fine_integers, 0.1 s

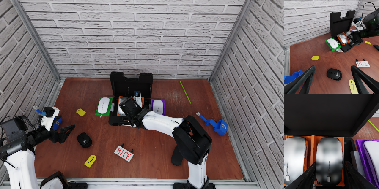R 402 -30 120, 78 -5 -62, -5 -100 2, 65. L 241 296 237, 76 -50 -41, -55 -83 0, 91. Camera -119 -43 881, 63 -1 -77, 0 -100 2
40243,-2974,11968,27942,-537,13521,6493,24134,29610,23650,23055,-6947,14838,9100

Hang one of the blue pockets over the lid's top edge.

37529,-4610,16254,28069,-177,14199,6435,25341,31276,22099,24370,-4614,15070,9220
